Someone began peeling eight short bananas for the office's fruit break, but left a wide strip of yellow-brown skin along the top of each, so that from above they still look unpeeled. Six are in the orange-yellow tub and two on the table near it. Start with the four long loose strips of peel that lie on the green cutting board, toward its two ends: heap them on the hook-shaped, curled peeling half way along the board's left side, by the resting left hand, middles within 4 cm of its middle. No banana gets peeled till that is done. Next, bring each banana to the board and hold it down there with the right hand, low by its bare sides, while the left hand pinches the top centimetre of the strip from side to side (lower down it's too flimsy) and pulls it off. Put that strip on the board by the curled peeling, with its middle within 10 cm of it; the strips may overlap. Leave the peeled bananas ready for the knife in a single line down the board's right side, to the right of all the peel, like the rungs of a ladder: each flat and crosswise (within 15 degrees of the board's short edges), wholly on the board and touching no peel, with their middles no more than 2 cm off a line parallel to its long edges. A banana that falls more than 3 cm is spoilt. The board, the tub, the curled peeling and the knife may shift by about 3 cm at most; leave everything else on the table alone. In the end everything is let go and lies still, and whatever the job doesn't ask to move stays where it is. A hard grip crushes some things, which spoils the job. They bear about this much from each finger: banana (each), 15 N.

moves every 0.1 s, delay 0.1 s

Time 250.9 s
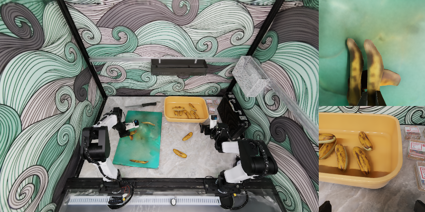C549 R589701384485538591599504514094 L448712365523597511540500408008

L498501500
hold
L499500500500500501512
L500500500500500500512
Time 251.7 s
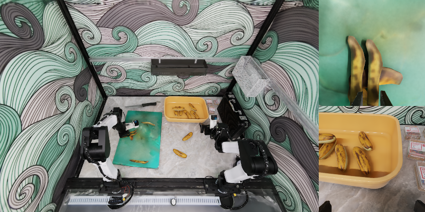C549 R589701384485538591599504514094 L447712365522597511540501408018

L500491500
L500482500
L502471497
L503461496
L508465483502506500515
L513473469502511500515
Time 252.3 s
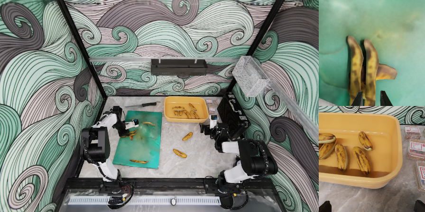C549 R589701384485538591599504514094 L448706364522597510539500408025

L514483463501513500508
L516492457499514500500
L516495457499515500500
L517494456500516499500
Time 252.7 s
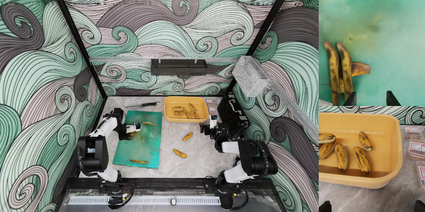C549 R589701384485538591599504514094 L453704352523597506527500404032

L517493456501516499500
L517493456501516499500
L518495456501516499500
L517496458500515499500
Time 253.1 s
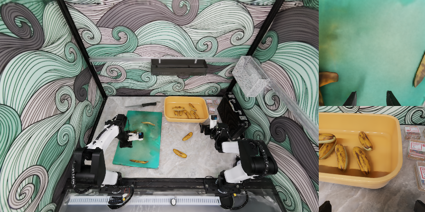C549 R589701384485538591599504514094 L459704339523597503510501401032

L515496462500514499500
L512496467500511499500
L510496472500509499500
L507496476500507499500
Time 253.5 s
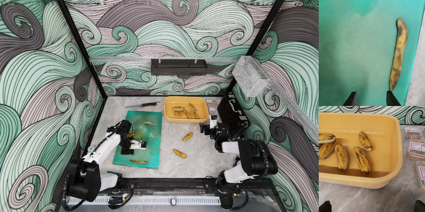C549 R589701384485538591599504514094 L463704329523597501497502400032

L504496484499504499500
L503496486499503499500
L504497487499503499500
L504497486499504499500
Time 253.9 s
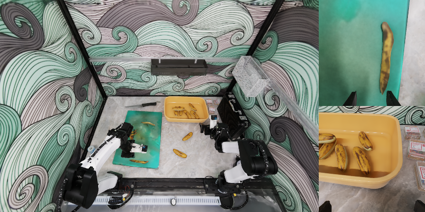C549 R589701384485538591599504514094 L465703325523597500492502400032

L504497486499503499500
L504497486500503498500
L504497486500503499500
L503496488
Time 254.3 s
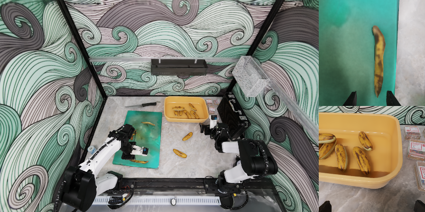C549 R589701384485538591599504514094 L466704322523597499487502401032

L502496491
L500497494
L500497494
L500497495
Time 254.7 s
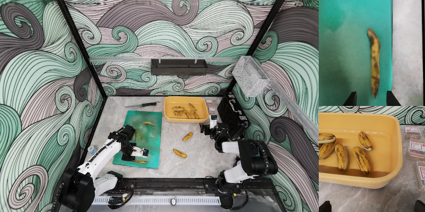C549 R589701384485538591599504514094 L467703321523597499486502401032

L500497495
L500497496
L500498497
L501499498
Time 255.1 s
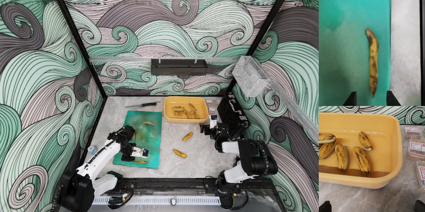C549 R589701384485538591599504514094 L466703320523597499487502401032

hold
hold
hold
L505508500
L509515499
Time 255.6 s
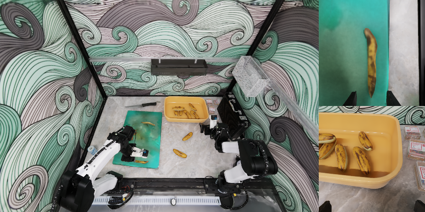C549 R589701384485538591599504514094 L466703320523597498487501401032

L511522500
L512522504
L511520508502498498500
L509517510503498498500
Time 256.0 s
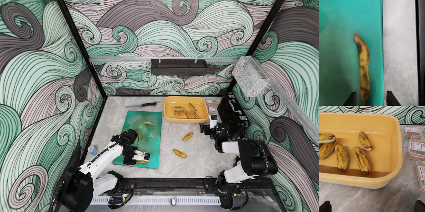C549 R589701384485538591599504514094 L469710317523597495486499401032

L507514510503498498500
L506512509503499498500
L505509508503499498500
L504508507
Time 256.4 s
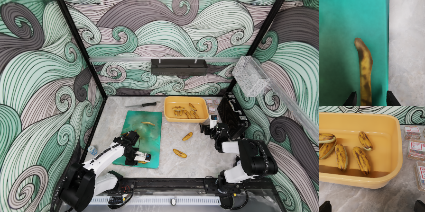C549 R589701384485538591599504514094 L470714318524597497487500401032

L504509507
L503510506
L503510505
L503506505
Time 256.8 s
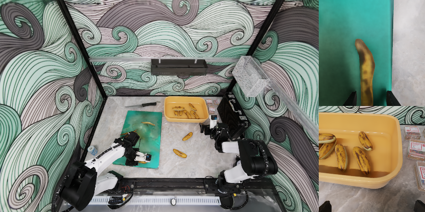C549 R589701384485538591599504514094 L470716318524597497488500401032

L503503506
L503502506
L503502505
L502502504
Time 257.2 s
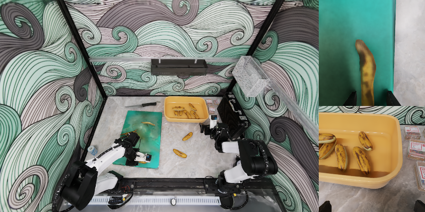C549 R589701384485538591599504514094 L470717318524597498488501401032

L502501504
L501500502
hold
hold
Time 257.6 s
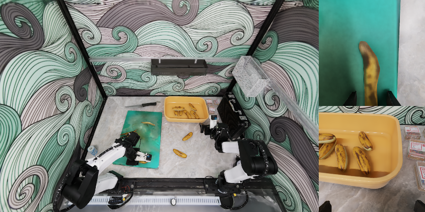C549 R589701384485538591599504514094 L471717319525597499488502401032

hold
L500500500500500500473
L500500500500500500473
L500500500500500500486
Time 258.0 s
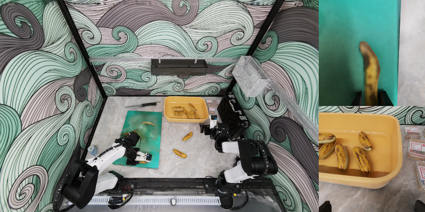C549 R589701384485538591599504514094 L471717319525597499488502401008

hold
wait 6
L500491500
L500482500
L500471502500495500500
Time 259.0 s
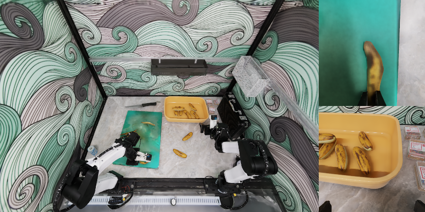C549 R589701384485538591599504514094 L470716319524597498488501401008

L500462504501489500500
L493466515500482500500
L484474523498478501500
L478486532497477502500
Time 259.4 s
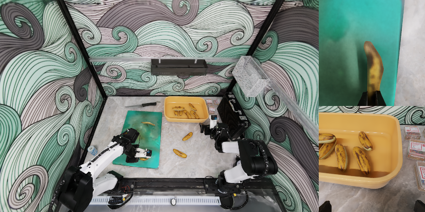C549 R589701384485538591599504514094 L470706324526596504501503400008

L477493537498478502500
L482496531499484502500
L482496535501484501500
L481495540502482501500
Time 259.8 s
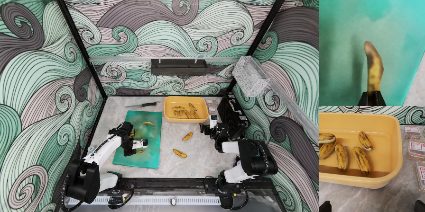C549 R589701384485538591599504514094 L464706332524597504521498402008

L482495538503484501500
L482495541504483502500
L480495542504482502500
L481495539503484502500
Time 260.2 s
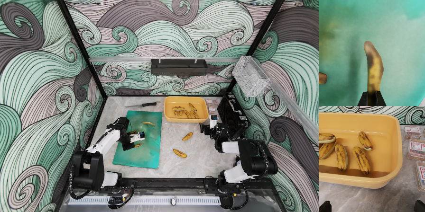C549 R589701384485538591599504514094 L459706343524597507538498407008

L479496542503483503500
L477496543503482503500
L479496538503483503500
L478497538503482503500
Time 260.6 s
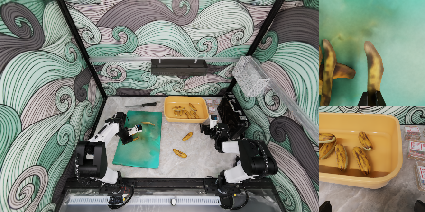C549 R589701384485538591599504514094 L454706354522597512553498415008

L479497535502483503500
L479498535502484503500
L482498528502487504500
L484502522502490504500
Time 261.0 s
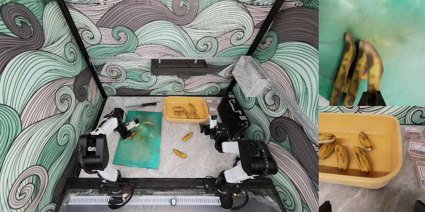C549 R589701384485538591599504514094 L450706362521597514565498424008

L486504519502492504500
L486507517502492504500
L487505517503493504500
L489504515503495503500
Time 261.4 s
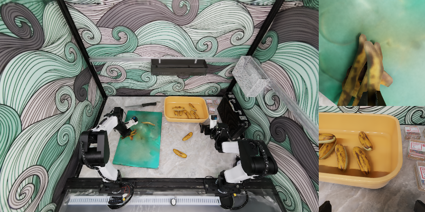C549 R589701384485538591599504514094 L449709364519597515569497428008

L490505512503497503500
L490507510502498503500
L491508508502498503500
L491508506502498503500
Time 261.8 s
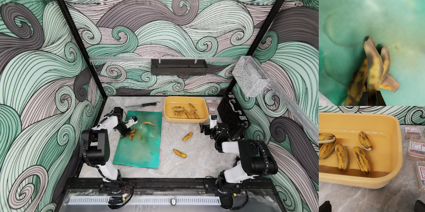C549 R589701384485538591599504514094 L449710367519597516570498429008

L492506504501498503500
L492505503500498503500
L492504503500498503500
L492504503500498503500
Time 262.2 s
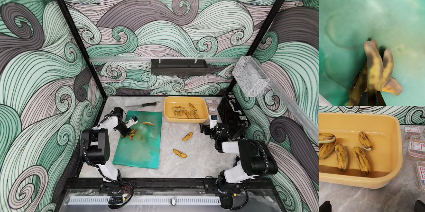C549 R589701384485538591599504514094 L448711367519597517570499429008

L492503503500498503500
L493502502500499503500
L495501502
L497500501
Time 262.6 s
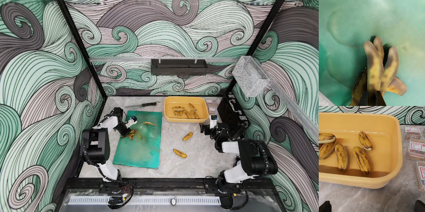C549 R589701384485538591599504514094 L447712367517597517571500430008

L499499502
L499499502
hold
hold
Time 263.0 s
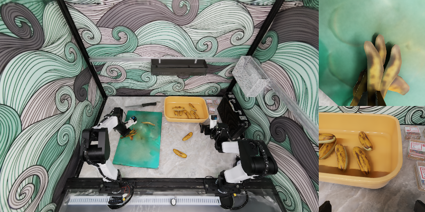C549 R589701384485538591599504514094 L446712367516597517571501430008

L501498501
L501498501
L501498501
L501498501
L501498501
hold
L501499501501500500512
L501499500501500500512
L500499500501500500509
hold
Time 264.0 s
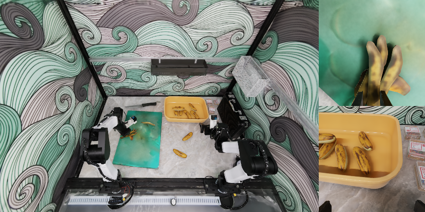C549 R589701384485538591599504514094 L446712368516597517571501430018

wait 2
L501490499
L501479499
L503470501500502500500
L505463504500503500500
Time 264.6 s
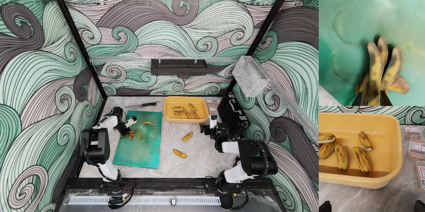C549 R589701384485538591599504514094 L446708369516597518571502430018

L513473508500511500515
L522486510498519500515
L529497512497525500509
L531506514495528500500
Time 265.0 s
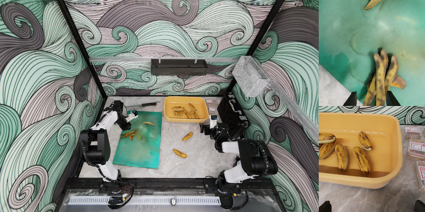C549 R589701384485538591599504514094 L451700375517596520562506421032

L532509514495529499500
L532507515496530499500
L533506516496530499500
L533506515496530499500
